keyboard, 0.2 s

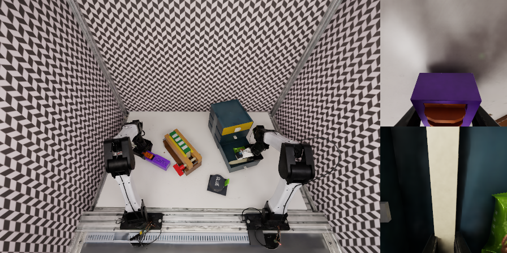R 346 874 439, -19 98 -4, -26 -2 97, 19. L -276 865 468, 14 98 -10, 47 3 88, 52. Camera 901, -1 78 62, 100 1 0

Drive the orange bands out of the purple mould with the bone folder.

R> x13 L> x15
